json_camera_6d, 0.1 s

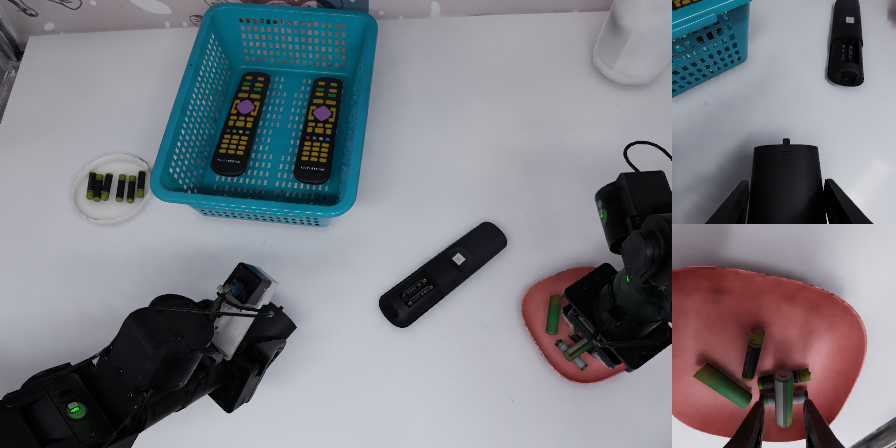R 299 136 689, 3 48 88, 53 73 -42, 27. L -89 125 673, 51 -18 84, 76 56 -34, 50. Camera 724, -3 -47 -88
{"right": {"position": [0.299, 0.136, 0.689], "rotation": [0.846, -0.478, 0.238, 0.533, 0.735, -0.419], "gripper": 0.027}, "left": {"position": [-0.089, 0.125, 0.673], "rotation": [0.414, -0.808, -0.418, 0.757, 0.561, -0.336], "gripper": 0.050}}

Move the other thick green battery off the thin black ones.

{"right": {"position": [0.299, 0.138, 0.698], "rotation": [0.845, -0.481, 0.235, 0.534, 0.738, -0.413], "gripper": 0.026}, "left": {"position": [-0.089, 0.125, 0.673], "rotation": [0.414, -0.807, -0.421, 0.755, 0.563, -0.337], "gripper": 0.047}}
